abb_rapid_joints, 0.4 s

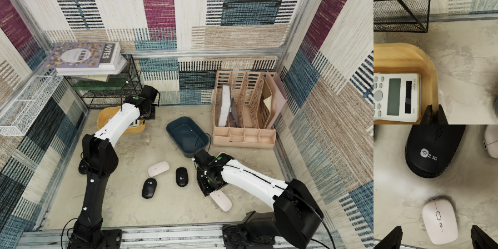R joints 40 77 48 -57 7 14, 182 -180 79, 12 -4 -99, 42 -90 9, 77. L joints -24 134 132 -60 -24 -19, 541 147 158, 54 21 -82, 9 -98 -19, 5. Camera -115 -65 875, 63 -1 -78, -3 -100 -1
T_ROB_R: MoveAbsJ [40.2,76.6,47.6,-56.8,6.8,14.4], vmax, fine, tool0;
T_ROB_R: g_MoveTo 76.6;
T_ROB_L: MoveAbsJ [-23.8,134.3,131.7,-59.9,-23.8,-19.5], vmax, fine, tool0;
T_ROB_L: g_MoveTo 5.5;

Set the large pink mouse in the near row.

T_ROB_R: MoveAbsJ [35.8,71.6,44.6,-61.1,1.7,1.8], vmax, fine, tool0;
T_ROB_R: g_MoveTo 77.2;
T_ROB_L: MoveAbsJ [-23.9,133.7,131.2,-59.4,-23.8,-19.5], vmax, fine, tool0;
T_ROB_L: g_MoveTo 0.0;
